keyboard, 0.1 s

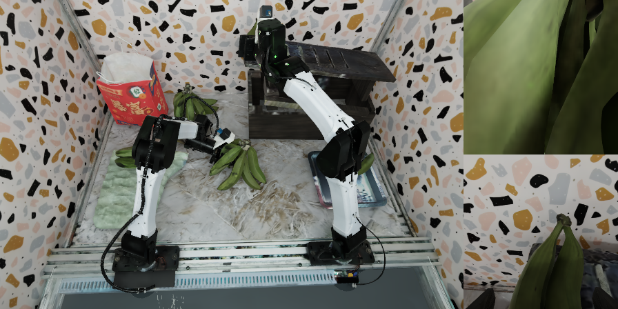R 77 460 756, -15 21 97, 99 10 14, 82. L 18 802 530, 93 26 -27, -25 -12 -96, 61. Camera 851, 0 83 56, 100 0 0

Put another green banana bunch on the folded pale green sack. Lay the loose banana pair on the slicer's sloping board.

R> s1 x1 L> x7
